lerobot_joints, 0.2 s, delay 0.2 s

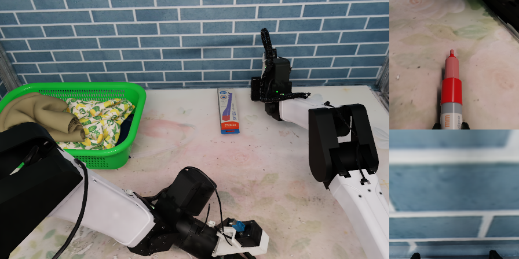R joints 5 170 142 8 7 2, 748 -268 12, 93 -5 -35, -6 -100 0, 53. L joints -52 122 56 20 50 39, 166 -123 12, -34 -82 -47, -92 38 0, 16. Camera -65 -24 571, 74 -2 -67, -6 -100 -4
{"right_j1.pos": 4.6, "right_j2.pos": 170.4, "right_j3.pos": 141.6, "right_j4.pos": 8.4, "right_j5.pos": 6.8, "right_j6.pos": 2.4, "right_grip.pos": 57, "left_j1.pos": -52.0, "left_j2.pos": 122.2, "left_j3.pos": 56.3, "left_j4.pos": 19.6, "left_j5.pos": 49.8, "left_j6.pos": 39.2, "left_grip.pos": 18}

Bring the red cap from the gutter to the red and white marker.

{"right_j1.pos": 4.7, "right_j2.pos": 166.1, "right_j3.pos": 133.7, "right_j4.pos": 20.3, "right_j5.pos": 7.1, "right_j6.pos": 2.4, "right_grip.pos": 43, "left_j1.pos": -48.2, "left_j2.pos": 111.8, "left_j3.pos": 50.7, "left_j4.pos": 19.8, "left_j5.pos": 54.4, "left_j6.pos": 35.1, "left_grip.pos": 0}
